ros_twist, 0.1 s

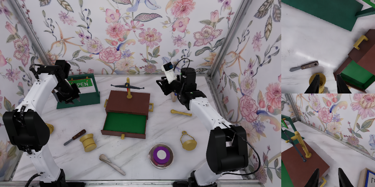R 457 -159 253, 74 57 -36, 61 -79 0, 32. L 385 284 175, 16 -10 -98, 51 -85 16, 29. Camera -144 -53 865, 64 0 -77, -1 -100 0

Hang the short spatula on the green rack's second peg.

right_twist: {linear: {x: 0.000, y: 0.000, z: 0.000}, angular: {x: 0.00, y: 0.00, z: 0.00}}
right_gripper: {position: 0.032}
left_twist: {linear: {x: -0.042, y: -0.001, z: -0.046}, angular: {x: 0.11, y: 0.11, z: -0.68}}
left_gripper: {position: 0.030}
